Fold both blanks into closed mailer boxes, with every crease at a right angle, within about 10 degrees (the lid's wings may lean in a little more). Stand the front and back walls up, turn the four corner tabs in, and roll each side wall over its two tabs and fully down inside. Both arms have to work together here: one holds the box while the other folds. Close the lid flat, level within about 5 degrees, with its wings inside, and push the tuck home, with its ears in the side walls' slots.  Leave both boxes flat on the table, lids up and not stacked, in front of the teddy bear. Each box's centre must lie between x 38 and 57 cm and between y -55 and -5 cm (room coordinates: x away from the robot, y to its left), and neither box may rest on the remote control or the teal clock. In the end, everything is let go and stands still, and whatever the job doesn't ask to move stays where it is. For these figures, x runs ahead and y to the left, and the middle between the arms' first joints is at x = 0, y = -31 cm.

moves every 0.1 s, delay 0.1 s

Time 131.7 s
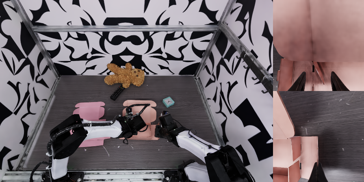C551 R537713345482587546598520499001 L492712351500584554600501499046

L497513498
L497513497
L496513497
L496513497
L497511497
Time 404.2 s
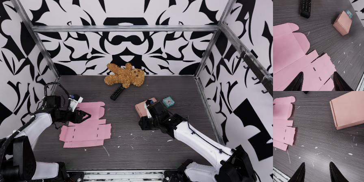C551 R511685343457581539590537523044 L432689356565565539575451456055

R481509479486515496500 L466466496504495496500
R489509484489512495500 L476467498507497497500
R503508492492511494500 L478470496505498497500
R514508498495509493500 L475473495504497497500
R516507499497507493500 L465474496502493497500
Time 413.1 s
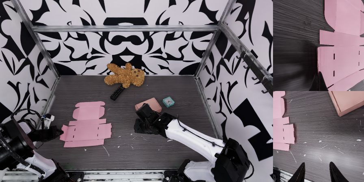C551 R505687338464587533593535507044 L392714341545577545585447507001

L504508494
L504508494
L504508494
L514504492497502500500
L524501490497503500500
L534501487497504500500
L538501484496504500500
L539501488497501500500
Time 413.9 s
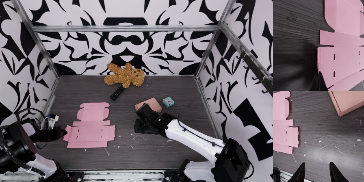C551 R505687338464587533593535507044 L403714339548577543585447501001

L540501492497499501500
L528501496497497501500
L526501499497495501500
L527501502498494501500
L522501502499495502500
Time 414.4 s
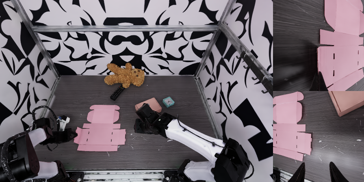C551 R505687338464587533593535507044 L417714338550577540584446500001

L524502501498494502500
L526502503498493502500
L521501503499493503500
L500500500500500500500
L500500500500500500500
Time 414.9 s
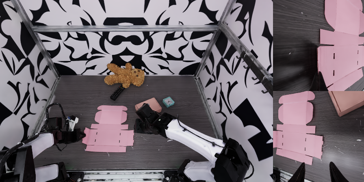C551 R505687338464587533593535507044 L429714337552576538583444498001

L494501499
L496500500
L496500500
L496500500
L501498502500499502500
L506497503500497502500
L509497505500495502500
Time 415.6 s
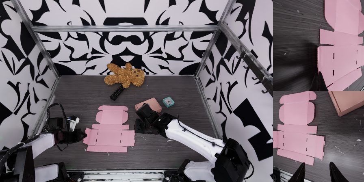C551 R505687338464587533593535507044 L429714337553576538583444499001

L511497507500494502500
L510497509501492502500
L510498510502491502500
L505498509502491501500
L499498509502492501500
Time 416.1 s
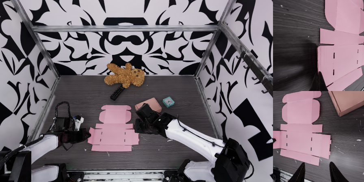C551 R505687338464587533593535507044 L436714337551577538583445502001

L495495509497494501500
L495493510491495501500
R497505498498505503508 L495491511486496501500
R494510497495510505508 L495490511484496501500
R491514495493514508500 L496491508483497501500
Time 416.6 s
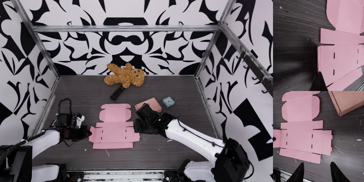C551 R505687338464587533593537503052 L436713340550581530583445510001

R489519494491516509500 L496491506482497501500
R488521491491516509500 L495491505481497501500
R487521491491517510500 L495491504481498501500
R487519491491516510500 L495492503482498501500
R489517493492515510500 L495493502483498500500
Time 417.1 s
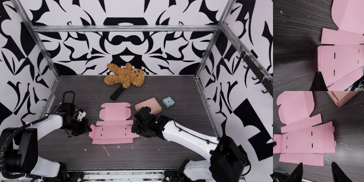C551 R502693337463587532588544482052 L436710344550586511583449522001

R489514494493513509500 L496495500485498500500
R492511494495509507500 L496496498490498500500
R492510493495507506500 L496497497494498501500
R493512492495507505500 L496498498497499501500
R492514491494507505500 L496498498497499501500
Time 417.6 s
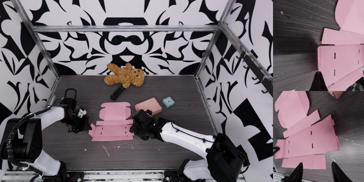C551 R500695337460586532581549468052 L436709345551586503582451528001

R493515490494507505500 L496498498497499501500
R495512492495505504500 L496498498497499501500
R496509493497503503500 L496498498498499501500
R497507493498501502500 L496498498
R497507493 L496498498
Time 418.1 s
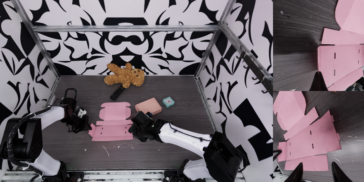C551 R498697336459586532577551461052 L436709345551586503582451528001

R498508492 L496498498
R499508493 L495498498
R499508493 L496498498
R499508493 L497498499
R499508493 L497498500
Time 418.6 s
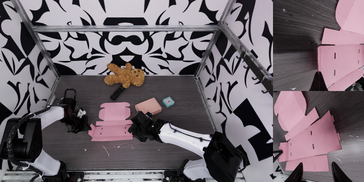C551 R498697336459585532576551461052 L435709344551586502582451529001

R499508493 L497498500
R499508492 L498498500
R499508493 L498498501
R500507494 L498498501
R499505495 L498499501
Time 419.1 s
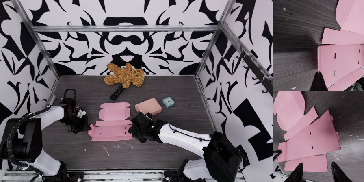C551 R498698336459586532577551461052 L435709344551586502582451529001

R500505495 L498499501
R500505495 L498498501
R500506495 L498498501
R500505495 L498499501
R500505495 L498499501
R500505495 L498498501
R500505495 L498498501
R500505495 L498499501
R500505495 L498498501
R500505495 L498499501
R499504496 L498499502
R498501497 L498499501
R498500498 L498498502
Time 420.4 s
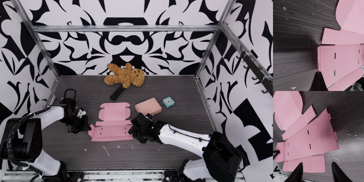C551 R498699335459586531577551461052 L435709344551586502582451529001

R499500498 L498499502
L498499502
L498498502
R498505495 L498500502
R498510492500499501500 L498501502
R498514489500498502500 L498502502
R498515490 L498503502
R496512492501499503500 L498503502
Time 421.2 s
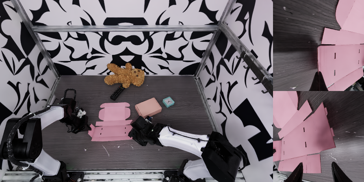C551 R499704331459587529578550461052 L435709344551586501582451530001

R494510492502498503500 L498503502
R495506496502499503500 L498503502
R496502499 L498503502
R497499502 L498503502
R498499502 L498502502
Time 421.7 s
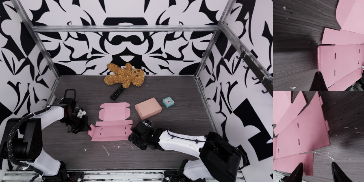C551 R497706329456585529577552463052 L435709344551586501582451530001

R493499501 L498502501
R487500501 L497502500
R481499501 L497502501
R476494505 L498502500
R480490508503502502500 L498502500
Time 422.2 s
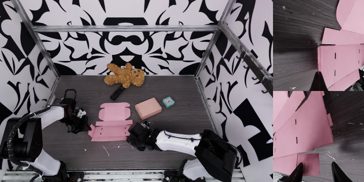C551 R494708327458586527578550463052 L435709344551586501582451529001

R487490508503502502500 L497502500
R484486509503498499500 L498501500
R479482511503495496500 L498501500
R475479513504493494500 L498501500
R472477513505492496500
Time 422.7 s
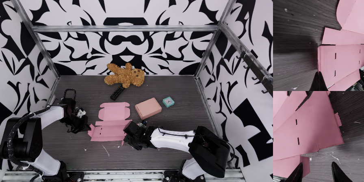C551 R492708329466590526583542463052 L434709344550587502583451528001

R472477512505491498500
R474480509504493502500 L502501499
R474481508505494506500 L502501499
R474480509505492505484 L502501499
R473479510505489501484 L503501498
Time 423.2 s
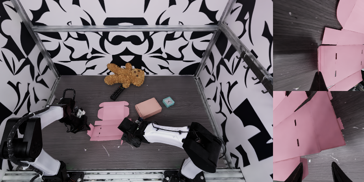C551 R491707330473593525588534467045 L433709344550587502583452528001

R476479510504487497491 L503501498
R481482507504486493500 L502501498498498500500
R481482507504485493500 L503501498498498500500
R481483507504485493500 L503501498498498500500
R482485506503485493500 L502501498498498500500
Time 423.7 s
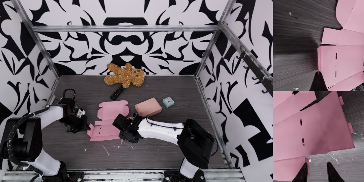C551 R490704332485596523596520479036 L433709344550587502583452528001

R483488504503485493500 L503501498498498500500
R484490503503485492500 L503501498498498500500
R485491501502484492500 L502501498498498500500
R486492501502484491500 L503501498498498500500
R487493500501484491500 L503501498498498500500
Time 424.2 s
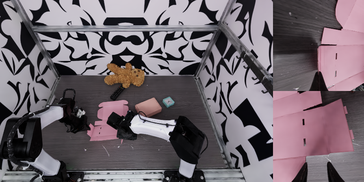C551 R490703333498598522600503494036 L433709344550587502583452528001

R487493499501488495500 L503501498498498500500
R488494499501492498500 L502501498498498500500
R499497499500496497500 L502501498
R503498500500498497500 L502501498
R503498500500499497500 L502501498
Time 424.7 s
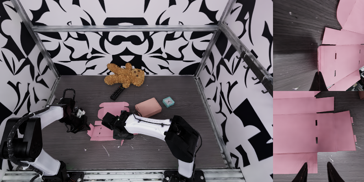C551 R486701333497597523600502504036 L434709344550587502583452529001

R503498500500499497500 L502501498
R503498500500499497500 L502501498
R504498500500499497500 L502501498
R504498500500499497500 L502501498
R504498500500499497500 L502501498
R504498500500499497500 L502501498
R504498500500499497500 L502501498
R503498500 L502501498
R502498501 L502501498
R502500500 L501501498
R502501500 L501501498
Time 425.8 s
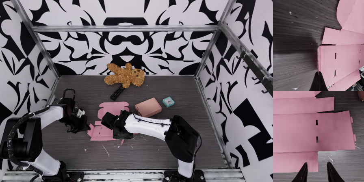C551 R486701333498597523600501505036 L434709344550587502582452530001

R502501500 L502501498
L502501498
L502501498
R494490485508499500464 L501501498
R486479469516499500464 L501501498
R481490463520499501485 L502501498
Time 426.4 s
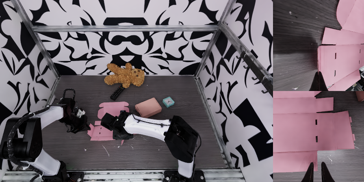C551 R484700329499596528600498508000 L434709344550587502582452530001

R484502470521502503500 L502501498
R491513485520506504500 L501501498
R496512498515508505500 L501501498
R497507505510507504500 L501501498
R499504507506506504500 L501501498
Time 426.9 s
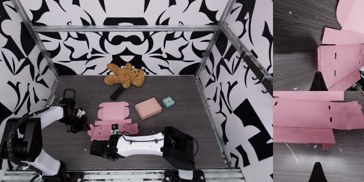C551 R478702318498589545599497511000 L434709344550587502582452530001

R501507509504505502500 L501501498
R503512509503504502500 L501501498
R504517511502503501500 L501501498
R505519511 L501501498
R503517513 L501501498
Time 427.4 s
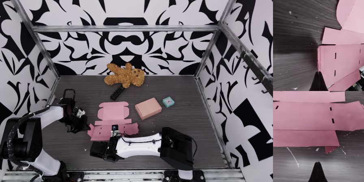C551 R478706320497588547600499509000 L434709344550587502582452530001

R503515513 L501501498
R503514511 L501501498
R504513510 L501501498
R504513510 L501501498
R505513510 L501501498
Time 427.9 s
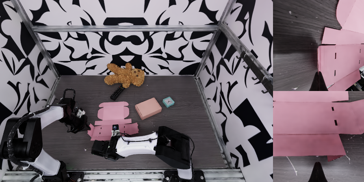C551 R477709322496588548600500508000 L434709344550587502582452530001

R505512509 L501501498
R505509507 L501501498
R505507506 L501501498
R505505505 L501501498
R506505505 L501501498
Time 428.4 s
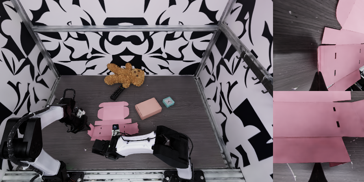C551 R477711323496588548600500509000 L434709344550587502582452530001

R506505505 L501501498
R506505505 L501501498
R506505505 L501501498
R506505504 L501501498
R506505504 L501501498
R506505504
R505504503 L501501498
R505504503
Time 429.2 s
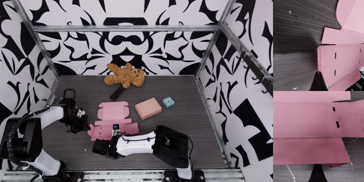C551 R477711324496588548600500508000 L434709344550587502582452530001

R504504503 L501501498
R504504503 L500501498
R504503503
R503502502
R503502502
R503501502
R503501502
R503502502
R503502502
R503501502
R503501502
R503502501
R503501501
R503502502
R503501502
R508501503
R513501505
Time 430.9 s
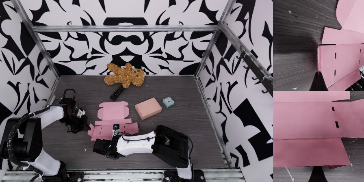C551 R478712324496588548600500508000 L434709344550587502582452530001

R517500506501500499500
R516495507
R513490506502499503500
R512488505503500505500
R512489504502500505500
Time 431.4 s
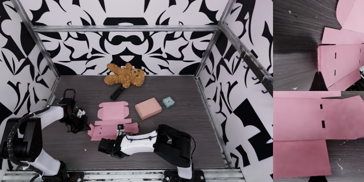C551 R485715325500588548600496508000 L434709344550587502582452530001

R512491504502500504500
R511489505502500504500
R509488506502500503500
R508486507502500503500
R508486507501500503500
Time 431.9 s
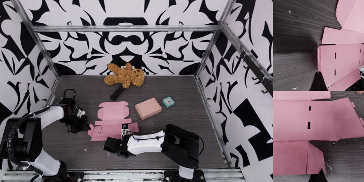C551 R490713326499588548600497508000 L434709344550587502582452530001

R508486507501500503500
R507485507501500503500
R505485507
R506485507
R505481509497500502500
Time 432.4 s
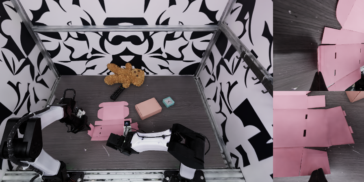C551 R493710330498587549600498508000 L434709344550587502582452530001

R503478511494500501500
R495474511491500502500
R486471511490499503500
R486479505490498502500
R490489499490498500500
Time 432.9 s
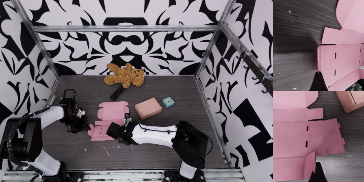C551 R490701336497589545600501506000 L434709344550587502582452530001

R495499495490498498500
R494499495490499499500
R495497497493499500500
R496496497495500501500
R498497496496500501500
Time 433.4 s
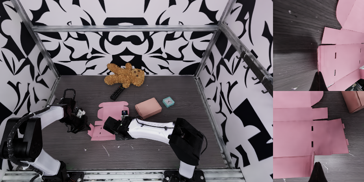C551 R489701335499593538600498507000 L434709344550587502582452530001

R498497497497500501500
R496497498498500502500
R496497499498500502500
R496497499498500502500
R496497499498500502500
R496497499498500503500
R496497499498500503500
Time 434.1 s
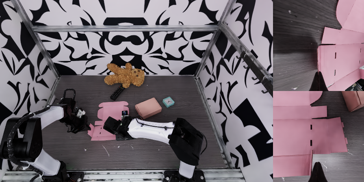C551 R489701335500593536600497508000 L434709344550587502582452530001

R496497499
R496497500
R496496500
R497496500
R497496500
R497496500
R497496500
R497496500
R497497500
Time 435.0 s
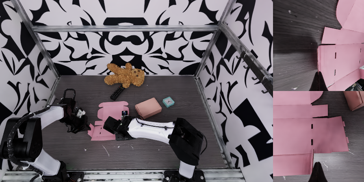C551 R489701335499594535600498508000 L434709344550587502582452530001

R498497500
R499498500
R499498500
R499498500
R499498500
R499498501
R499498501
R499498500
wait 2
R501490498499500500500
R502482495
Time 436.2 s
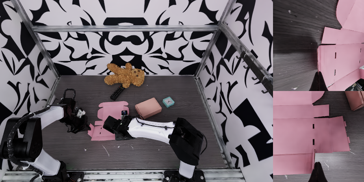C551 R488700334498594535600499508000 L434709344550587502582452530001

R503475493498500500500
R505473491497500500500
R505478491
R504486492
R502493494497500500536
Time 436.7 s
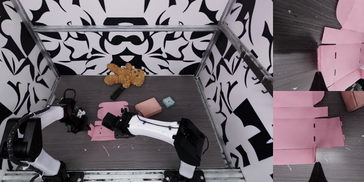C551 R488693334498595533600499508000 L434709344550587502582452530001

R498496496496500500536
R494496498496500501523
R494499499495500500500
R498504498496500498500
R501506498497500498500
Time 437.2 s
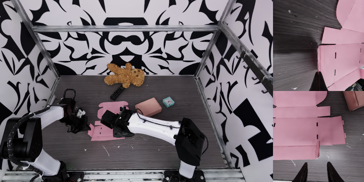C551 R486691333496596529600502508035 L434709344550587502582452530001

R502511499497501498500
R501516501496501499500
R501520502496501499500
R500521502496501500500
R500520501497500500500
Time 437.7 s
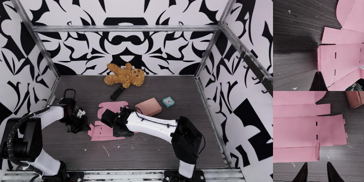C551 R486694334497597526600501506035 L434709344550587502582452530001

R500517499
R501516499498500500500
R501517500
R502518500497500499500
R502519501497500499500
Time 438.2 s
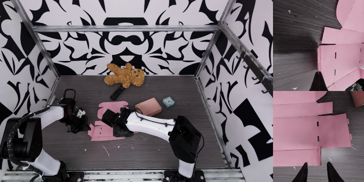C551 R486697335496597525600503506035 L434709344550587502582452530001

R502516499
R502513498
R502511497
R503510498
R503510497
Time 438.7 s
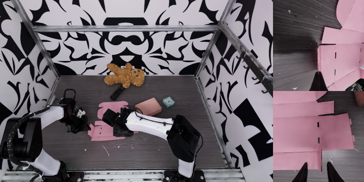C551 R485698335495597523600504506035 L434709344550587502582452530001

R503510497
R503510497
R503510498
R503510497
R503510497
R503510498
R503510498
R503510497
R503510497
R503510498
R503510498
R503510497
R503510498
R503510498
R503510497
R503510497
R503510497
R503510498
R503510498
R503509498
R503507498
R503507498
R503506498
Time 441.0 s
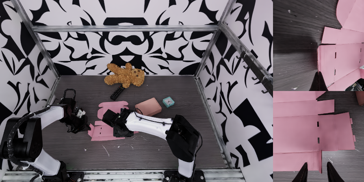C551 R486700335496597523600503506035 L434709344550587502582452530001

R502505499
R502504499
R501504499
R501504499
R502505499500498498485
R502505499500497496485
R502505499500497496471
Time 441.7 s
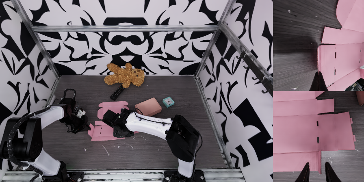C551 R486700335496597523600502507021 L434709344550587502582452530001

R502505499500498497479
R501501499501499498493
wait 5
R502500501
hold
R500503499500500499500 L500502498504501500500
R500506497499501499500 L500503497508501500500
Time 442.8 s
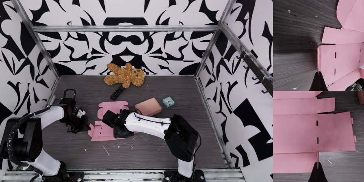C551 R486701335497597522600501508001 L434709344550587502582452530001

R499509495498502499500 L499504495511501501500
R499511494497502499500 L499504496513502501500
R499512493496503500500 L499504496513503501500
R499512492495503500500 L499503496513503502500
R499513492495504501500 L499503496513503502500
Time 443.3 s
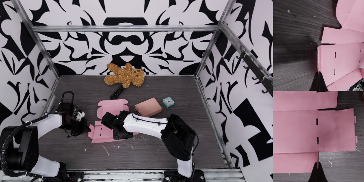C551 R486704333500598520600498508001 L434711343550585516582448522001

R499514491494504501500 L498503496513504502500
R499515491494504501500 L498503496513504502500
R498515491494504501500 L498503496513504502500
R498515491494504501500 L498503496514504502500
R498515491494504501500 L498503496514504502500
